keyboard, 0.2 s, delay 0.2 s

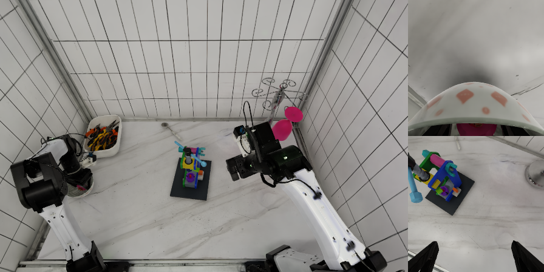R 122 610 401, -23 82 52, 91 -1 41, 93. L -538 856 450, -5 98 -17, 97 0 -26, 53. Camera 893, -1 76 65, 100 1 0

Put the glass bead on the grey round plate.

L> r27 s1 i1
